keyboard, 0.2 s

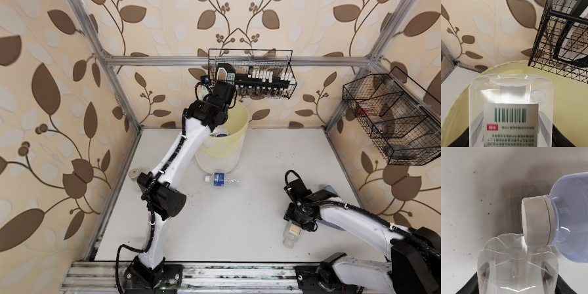R 303 779 244, 7 99 10, 88 -2 -48, 55. L -54 460 577, -25 49 83, 95 -2 30, 53. Camera 802, 0 77 63, 100 0 0

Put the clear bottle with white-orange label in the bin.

R> d1 f1 x24 L> a8 f41 w8 k6 e2 j4 x25
